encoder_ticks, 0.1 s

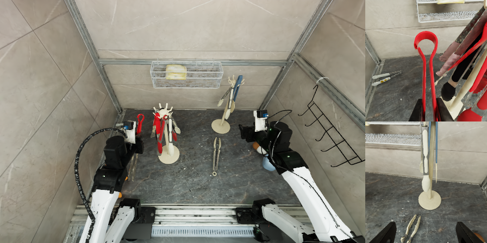R joints 10 55 58 -23 0 -1, 333 -246 329, 92 17 -35, 18 -98 0, 74. L joints -4 40 50 -29 3 1, 277 274 322, 94 -13 -32, -14 -99 0, 16. Camera -114 72 885, 64 0 -77, 1 -100 1
2165,2674,2706,1785,2044,2042,74,1999,2501,2620,1714,2086,2065,16

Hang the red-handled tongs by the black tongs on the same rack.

2165,2674,2706,1785,2044,2042,74,1895,2411,2624,1702,1963,2011,0
